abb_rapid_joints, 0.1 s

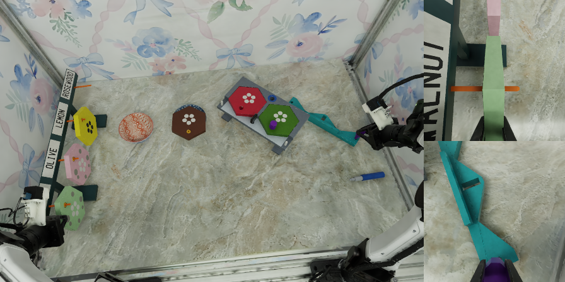R joints -33 109 69 -28 -33 -50, 398 -460 69, 57 27 -78, 40 -91 -2, 19. L joints 60 68 45 -52 33 54, 194 452 123, 57 -9 -81, -2 -100 9, 15. Camera 3 52 853, 47 -2 -88, -9 -100 -2
T_ROB_R: MoveAbsJ [-33.2,108.5,69.4,-27.5,-33.2,-50.1], vmax, fine, tool0;
T_ROB_R: g_MoveTo 19.3;
T_ROB_L: MoveAbsJ [60.4,67.7,45.0,-51.9,32.5,53.8], vmax, fine, tool0;
T_ROB_L: g_MoveTo 14.9;

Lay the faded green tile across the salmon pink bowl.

T_ROB_R: MoveAbsJ [-33.5,109.3,68.3,-25.7,-33.4,-50.6], vmax, fine, tool0;
T_ROB_R: g_MoveTo 0.0;
T_ROB_L: g_MoveTo 0.0;
